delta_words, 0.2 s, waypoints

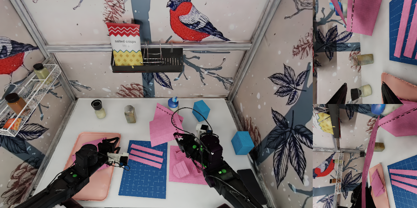R 75 617 371, -59 25 76, 29 95 -9, 2. L -203 710 382, 45 38 81, -5 91 -40, 55. Camera 875, -1 74 67, 100 2 0

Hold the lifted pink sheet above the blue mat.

R left 25 down 1 away 6 tipaway 2 cw 3 tipleft 9 close 2 L right 27 up 29 away 9 tipaway 8 cw 16 tipright 6 open 1
